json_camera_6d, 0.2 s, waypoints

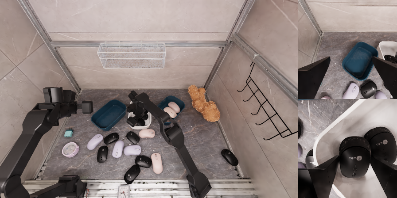R -76 150 858, -17 64 75, 59 -55 60, 59. L -366 30 655, 0 -15 99, 100 -1 0, 86. Camera 803, 0 -65 -76
{"right": {"position": [-0.076, 0.150, 0.858], "rotation": [-0.791, -0.545, 0.277, 0.586, -0.547, 0.598], "gripper": 0.059}, "left": {"position": [-0.366, 0.030, 0.655], "rotation": [-0.007, -0.988, -0.153, 1.000, -0.007, -0.003], "gripper": 0.086}}

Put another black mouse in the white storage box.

{"right": {"position": [-0.075, 0.147, 0.854], "rotation": [-0.788, -0.559, 0.257, 0.586, -0.553, 0.593], "gripper": 0.069}, "left": {"position": [-0.366, 0.030, 0.655], "rotation": [-0.006, -0.988, -0.154, 1.000, -0.006, -0.004], "gripper": 0.086}}
